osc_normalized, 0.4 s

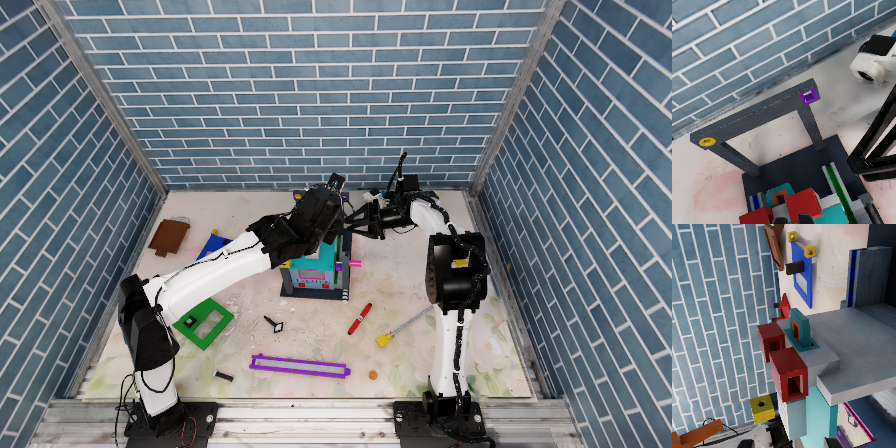R 443 -115 175, 3 96 -27, -8 -27 -96, 33. L 399 -49 279, 84 -16 -52, -35 -89 -29, 7. Camera -120 -86 875, 63 1 -78, 0 -100 -2

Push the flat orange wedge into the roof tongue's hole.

[0.000, 0.000, 0.000, 0.000, 0.000, 0.000, 0.29, 0.102, 0.038, 0.006, -0.116, 0.013, 0.105, 1.00]
